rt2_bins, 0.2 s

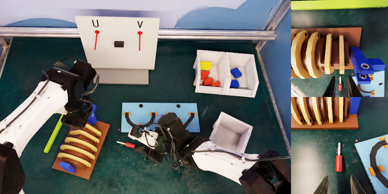R 251 -17 46, 21 70 -68, 95 -30 -1, 34. L 314 175 110, -1 0 -100, 95 -30 -1, 22. Camera -2 -3 859, 48 -4 -88, -2 -100 3

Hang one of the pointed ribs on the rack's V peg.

0 128 128 128 128 128 128 162 128 128 124 128 128 128 201
